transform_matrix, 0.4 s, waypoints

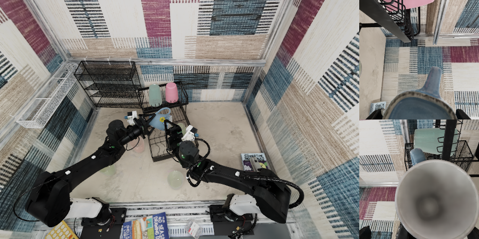R 303 -10 296, 89 46 3, 1 3 -100, 93. L 366 58 281, 63 -77 -4, 1 -4 100, 68. Camera -116 -62 882, 63 -1 -78, -3 -100 -1
right matrix: 0.459 0.013 0.888 0.303 -0.888 0.035 0.458 -0.010 -0.025 -0.999 0.027 0.296; gripper: 0.093
left matrix: 0.774 0.013 0.633 0.366 0.633 -0.039 -0.774 0.058 0.015 0.999 -0.038 0.281; gripper: 0.068

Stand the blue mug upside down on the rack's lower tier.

right matrix: 0.457 0.080 0.886 0.264 -0.818 -0.352 0.454 -0.096 0.348 -0.933 -0.095 0.285
left matrix: 0.753 -0.255 0.607 0.365 0.415 -0.531 -0.739 0.076 0.511 0.808 -0.294 0.263; gripper: 0.027
